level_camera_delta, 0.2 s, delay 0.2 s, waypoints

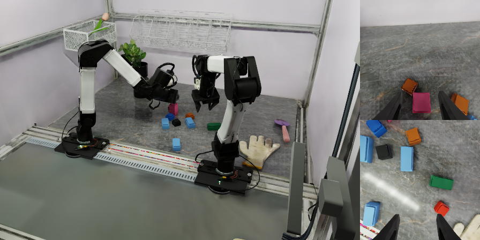R 99 602 1160, -5 94 33, 96 -3 26, 53. L -38 633 1348, 41 48 78, 89 -1 -46, 53. Camera 735, 0 49 87, 100 0 0

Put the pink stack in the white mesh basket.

R497502500500499503500 L502514500500499500499
